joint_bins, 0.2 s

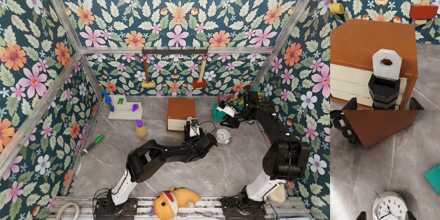R joints -5 98 86 -59 -31 -58, 386 -257 177, 31 48 -82, 85 -53 0, 39. L joints -62 123 82 6 -66 -33, 371 -73 143, 97 13 -23, 13 -99 1, 55. Camera -119 66 889, 64 1 -77, 0 -100 -1

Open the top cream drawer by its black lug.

128 128 128 128 128 128 108 131 130 130 131 130 131 154
